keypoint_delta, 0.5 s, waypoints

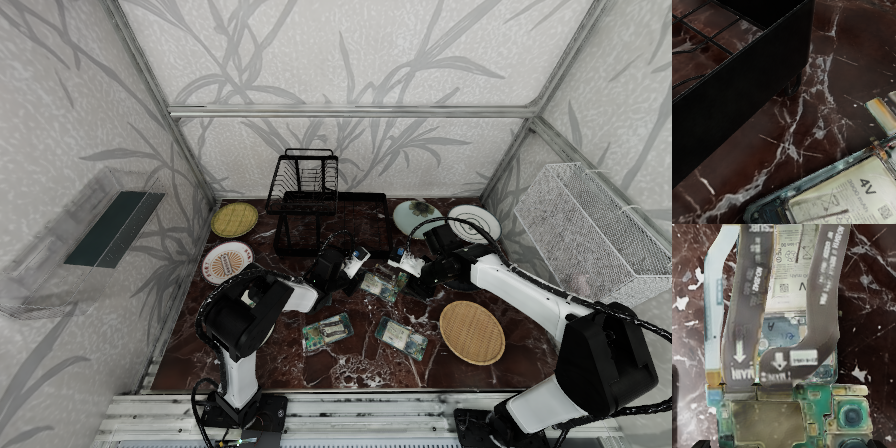R 210 697 353, -39 90 21, 47 0 88, 60. L 79 744 417, 67 51 53, 62 -1 -78, 0. Camera 795, 0 77 64, 100 0 0

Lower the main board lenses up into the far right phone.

R477536514503500505498500494 L501538499498502501498502501
